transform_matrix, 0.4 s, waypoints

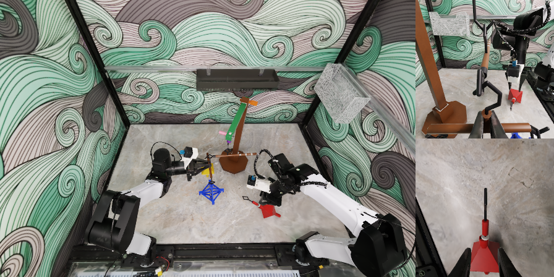R 192 -161 109, 4 37 -93, 94 -32 -9, 31. L 284 66 232, 13 -99 -1, -99 -13 -2, 10. Camera -135 75 876, 65 -1 -76, -1 -100 1
right matrix: 0.335 0.942 0.038 0.192 0.872 -0.325 0.366 -0.161 0.357 -0.090 -0.930 0.109; gripper: 0.031
left matrix: -0.014 -0.992 0.127 0.284 -0.008 -0.127 -0.992 0.066 1.000 -0.015 -0.006 0.232; gripper: 0.010

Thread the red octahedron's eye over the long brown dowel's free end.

right matrix: 0.334 0.942 0.038 0.191 0.872 -0.324 0.367 -0.160 0.358 -0.090 -0.929 0.107; gripper: 0.032
left matrix: -0.001 -0.991 0.130 0.286 -0.011 -0.130 -0.991 0.067 1.000 -0.003 -0.011 0.228; gripper: 0.000
